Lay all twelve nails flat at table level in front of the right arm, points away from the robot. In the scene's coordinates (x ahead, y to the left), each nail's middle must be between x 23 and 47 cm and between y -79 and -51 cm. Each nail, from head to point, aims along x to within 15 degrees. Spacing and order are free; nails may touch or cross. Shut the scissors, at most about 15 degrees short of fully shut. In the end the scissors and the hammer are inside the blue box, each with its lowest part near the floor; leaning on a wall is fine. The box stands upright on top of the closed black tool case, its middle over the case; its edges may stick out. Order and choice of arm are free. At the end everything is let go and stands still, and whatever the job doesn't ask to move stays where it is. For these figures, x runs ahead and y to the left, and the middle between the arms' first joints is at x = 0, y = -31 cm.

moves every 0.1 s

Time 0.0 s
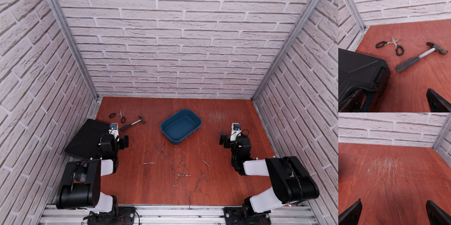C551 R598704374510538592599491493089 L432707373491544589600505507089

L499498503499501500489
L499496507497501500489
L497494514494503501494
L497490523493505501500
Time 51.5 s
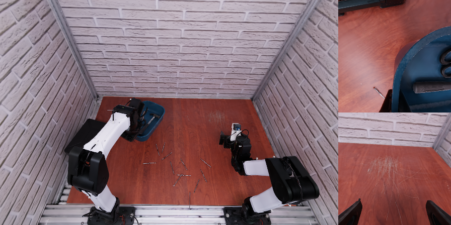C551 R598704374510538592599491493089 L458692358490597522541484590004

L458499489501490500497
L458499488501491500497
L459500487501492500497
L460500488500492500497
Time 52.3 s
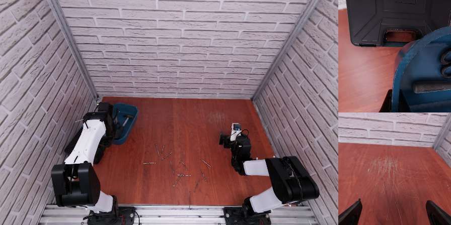C551 R598704374510538592599491493089 L432692351484597520520483596004

L462500487500493499497
L462500488501493499497
L462501488501493499497
L463501488501493498497
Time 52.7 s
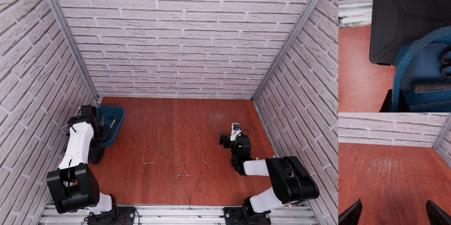C551 R598704374510538592599491493089 L418692346482597518510484598004

L463502489501493498497
L463502490501493498497
L464508491501493499497
L465514493501493498497
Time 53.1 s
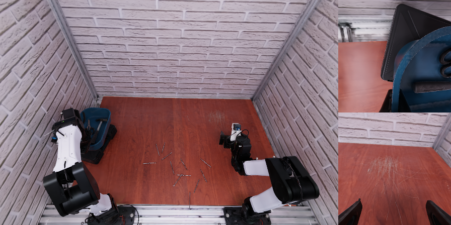C551 R598704374510538592599491493089 L404692341479596516497483598004

L473523496500496498497
L480531499500498497497
L490532502
L494528504
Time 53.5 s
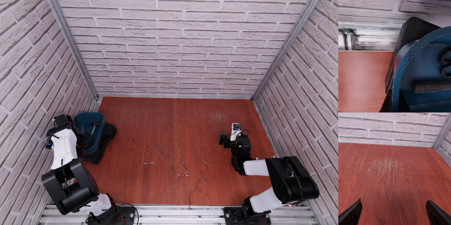C551 R598704374510538592599491493089 L398698338479597514493484598004

L496521506
L496517507
L497513506501501498514
L498511505500500498513
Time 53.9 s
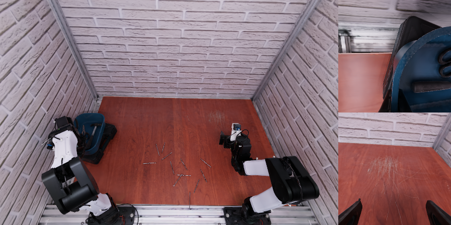C551 R598704374510538592599491493089 L397701339479596517494482598006

L499510502499500498510
L502512497497500496500
L503512496496500496500
L503512496496500496500
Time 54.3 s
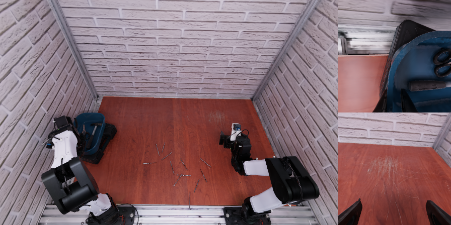C551 R598704374510538592599491493089 L396701341477595519494479598016

L503511496496500496520
L503508496496500496520
L505494493497500498512
L507481492
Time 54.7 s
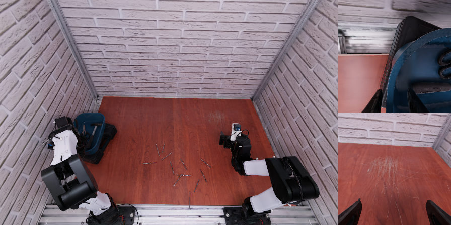C551 R598704374510538592599491493089 L396703341480596517494481598035

L508470492
L509463493
L510460492
L512461489
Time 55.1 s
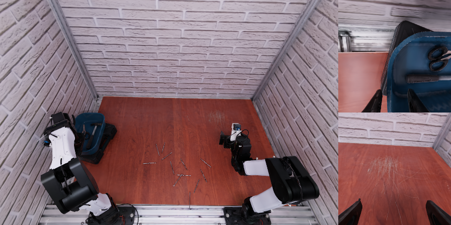C551 R598704374510538592599491493089 L396695341479596518494480598035

L511473489
L510483489
L508491490
L506492493
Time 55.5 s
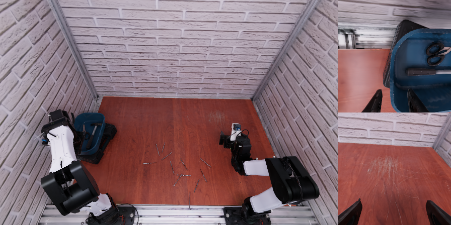C551 R598704374510538592599491493089 L398690339480596517494481598035

L505492495
L504492496
L503492497
L500493497
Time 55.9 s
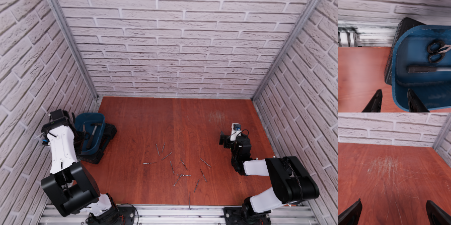C551 R598704374510538592599491493089 L399689338481597517494482598035

L499496498
hold
hold
hold
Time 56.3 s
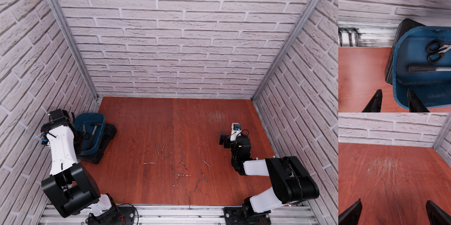C551 R598704374510538592599491493089 L399688338480597517494482598035

hold
hold
R498501497498500500460
R495501494496500499460
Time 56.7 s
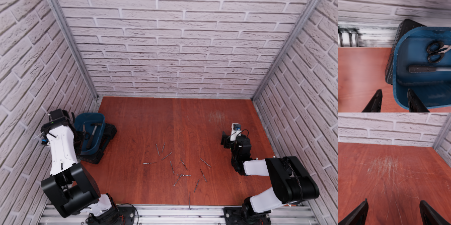C551 R598704374510539591599491493061 L399688338480597516494482598035

R492503489493500499460
R490502486491499498472
R487504483488499498481
R488508480486500498495
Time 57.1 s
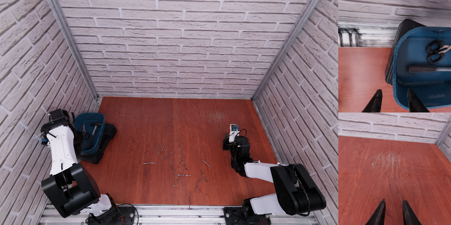C551 R594704370509545589599489496023 L399688338480597516494482598035

R487509479484500498500
R487509479483500498500
R487509478483500497500
R487510476482500497500
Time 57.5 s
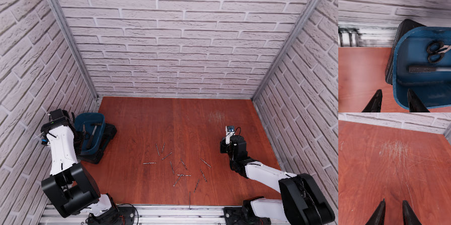C551 R589705364507557582599487500023 L399688338480597516494482598035

R488511474482500497500
R488511473481501497500
R487510471481500497500
R486509470480500497500
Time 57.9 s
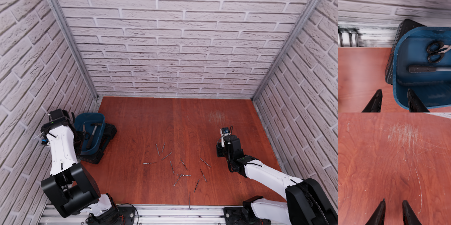C551 R584707358506568573599485505023 L399688338480597516494482598035

R486509468479500496500
R485508466479499496500
R484509463477499496500
R484511460475499496500
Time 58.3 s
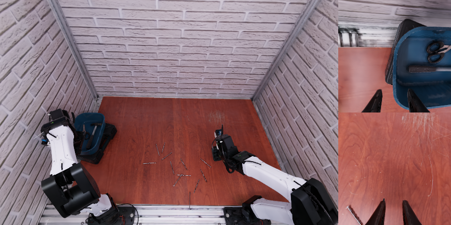C551 R577708350505580560598485512023 L399688338480597516494482598035

R483513458473498496500
R482515455472497496500
R481515452471496497500
R480514451470496497500
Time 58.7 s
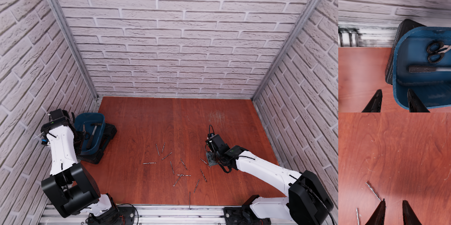C551 R568710339504593538597487521023 L399688338480597516494482598035

R481513453471496498500
R483512457473496498500
R488510462477497498500
R491509467481498498500
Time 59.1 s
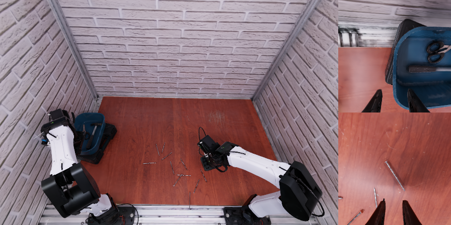C551 R562713330503598519596491528023 L399688338480597516494482598035

R492508472484498499500
R494507475486498499500
R494505479487498499500
R496505483489498499500
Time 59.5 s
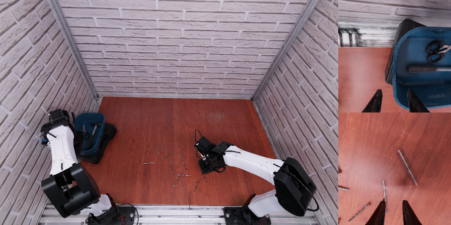C551 R559716325502600507595496531023 L399688338480597516494482598035

R497505486490499499500
R499507486490498498500
R500506488491498498500
R501505489492498498500
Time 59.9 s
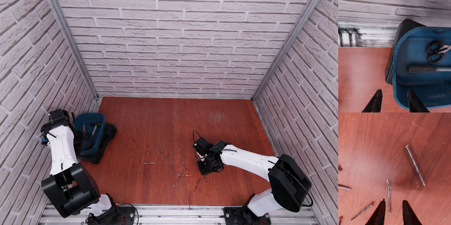C551 R557718323501600501595498531023 L399688338480597516494482598035

R502504491493498498500
R502502492494498498500
R503501493495498498500
R503499494496499498500
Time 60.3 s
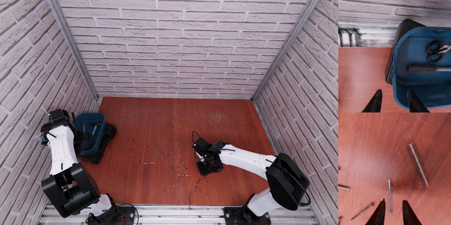C551 R557719323502600499595499532023 L399688338480597516494482598035

R503499494496499498500
R503499494496499498500
R503499494496499498500
R503499494496499498500
R503500495497499498500
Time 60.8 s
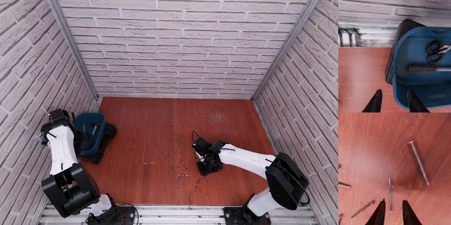C551 R557718322502600497595499533023 L399688338480597516494482598035

R503500496
R502500498
hold
hold
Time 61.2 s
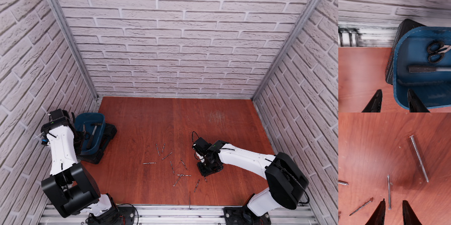C551 R558718321504600495594498533023 L399688338480597516494482598035

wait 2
R496505498500500501506
R493509495500500501506
R494514496
R495517496
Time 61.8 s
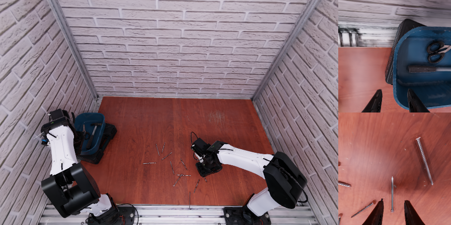C551 R557720321503600495594499534028 L399688338480597516494482598035

R499518496
R500517496
R500515496
R500514496
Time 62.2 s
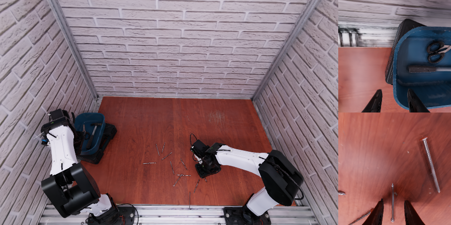C551 R557723321503600495594499534028 L399688338480597516494482598035

R500514496
R501515496
R501509496500501499482
R502506494499501499482
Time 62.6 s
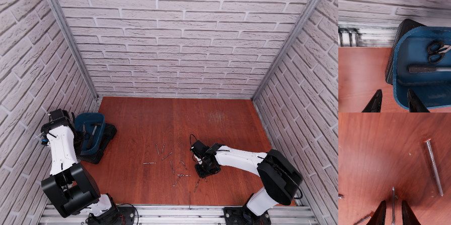C551 R556724321502600496594499534016 L399688338480597516493482598035

R502505494499501499480
R502505494499501499490
R503488494
R503470494
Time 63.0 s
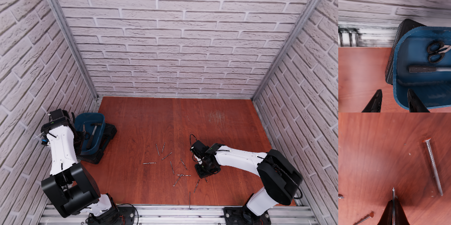C551 R557724321503600495594499534002 L399688338480597516493482598035

R502471494
R500477497
R502490494
R503497493
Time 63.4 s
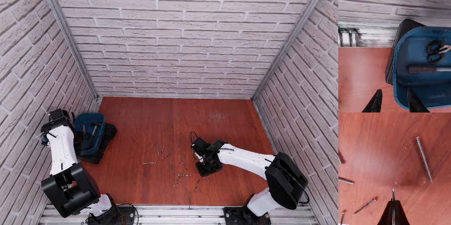C551 R556718321503600495594499534002 L399688338480597516493482598035

R502498495
R500498497
R500498498
R500498499
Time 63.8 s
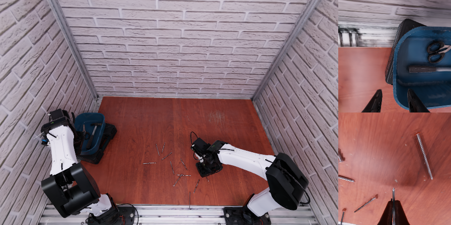C551 R556717320503600495594499533002 L399688338480597516493482598035

hold
hold
R501501499
R501501499
R501501499
R501501499
R501501499
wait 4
R503497505500501500499
R506494510500502500499
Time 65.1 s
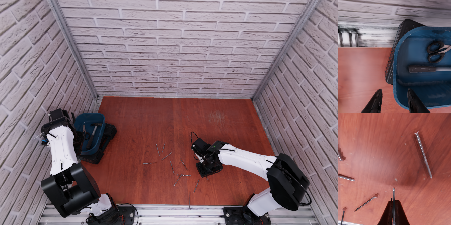C551 R557717320503600495594499533002 L399688338480597516493482598035

R511492519500504500499
R513490528501506500499
R514490535502506501499
R515493538501506501499
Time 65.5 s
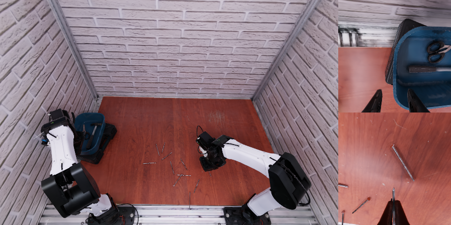C551 R561714325502600495597499526002 L399688338480597516493482598035

R518498538500506499499
R518501538499505499499
R518501538499505499499
R518501538500505500499
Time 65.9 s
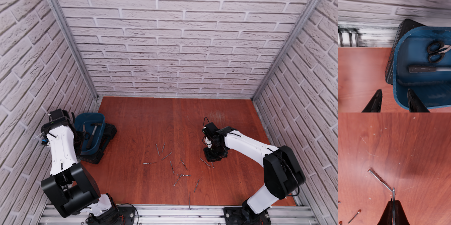C551 R567714336502600495599499517002 L399688338480597516493482598035

R519500539500506500499
R519501538500506500499
R519502539500506500499
R519505538499506500499
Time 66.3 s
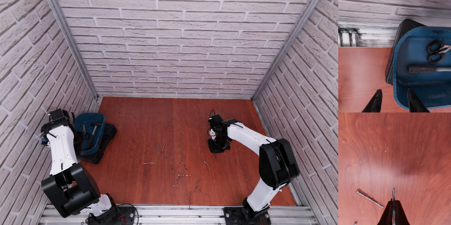C551 R573714347501600495600499508002 L399688338480597516493482598035

R518511536499506500499
R518516535499506499499
R514521528499505499499
R511524525501504500499
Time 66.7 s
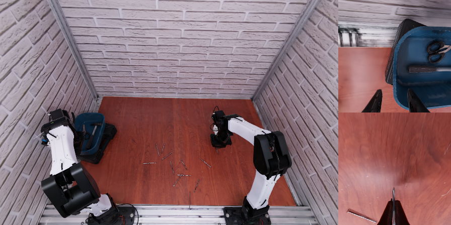C551 R579718356501600493600499500002 L399688338480597516493482598035

R507522519
R505519517
R503517514
R503517510
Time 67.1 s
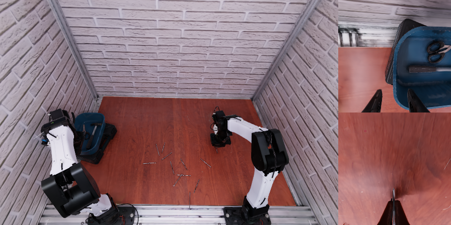C551 R580722359501600495600499498002 L399688338480597516493482598035

R504514507500499500514
R504511505499499500513
R504490503499500499518
R504470503499500499509
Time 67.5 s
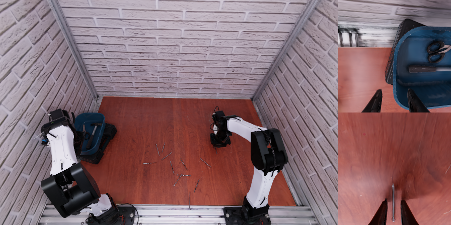C551 R580723360501600495600499499017 L399688338480597516493482598035

R503471504499500500505
R503477506
R503487502
R504494501
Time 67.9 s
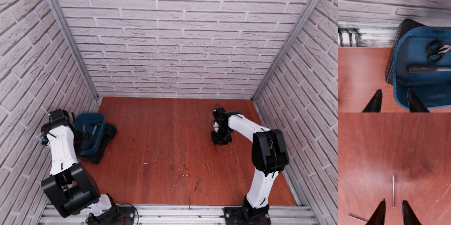C551 R580717359501600493600499499022 L399688338480597516493482598035

R503494504
R503495506
R502495506
R501496506
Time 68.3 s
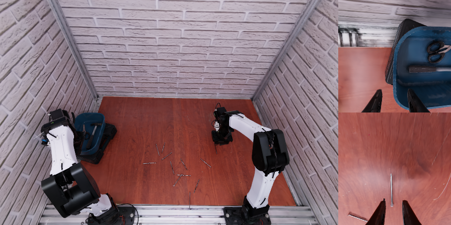C551 R581716360501600493600499498022 L399688338480597516493482598035

R500497503
R500498502
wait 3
R499499500500499500500
R496499499500496500500
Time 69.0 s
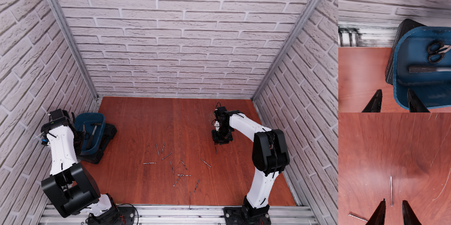C551 R581716361501600494600499499022 L399688338480597516493482598035

R493500496500492500500
R488500492500486500500
R484501488499480501500
R478503482499474501500
